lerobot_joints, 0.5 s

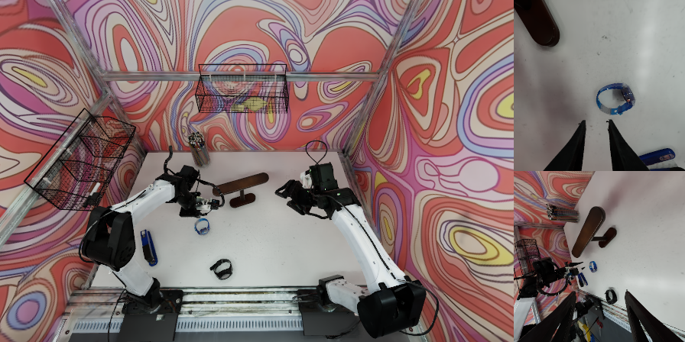R joints 13 68 65 -49 -29 49, 282 -158 248, 42 60 -68, -26 -64 -73, 65. L joints -18 99 71 -55 7 76, 313 183 87, 8 -16 -98, -99 6 -9, 29. Camera -125 -61 899, 63 0 -78, -1 -100 0
{"right_j1.pos": 12.9, "right_j2.pos": 68.2, "right_j3.pos": 65.4, "right_j4.pos": -48.9, "right_j5.pos": -29.4, "right_j6.pos": 49.0, "right_grip.pos": 70, "left_j1.pos": -18.1, "left_j2.pos": 98.5, "left_j3.pos": 70.7, "left_j4.pos": -54.9, "left_j5.pos": 6.8, "left_j6.pos": 76.1, "left_grip.pos": 31}

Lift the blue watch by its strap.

{"right_j1.pos": 12.9, "right_j2.pos": 68.2, "right_j3.pos": 65.4, "right_j4.pos": -48.9, "right_j5.pos": -29.4, "right_j6.pos": 49.0, "right_grip.pos": 69, "left_j1.pos": -20.2, "left_j2.pos": 104.9, "left_j3.pos": 62.9, "left_j4.pos": -40.6, "left_j5.pos": 1.7, "left_j6.pos": 70.1, "left_grip.pos": 30}
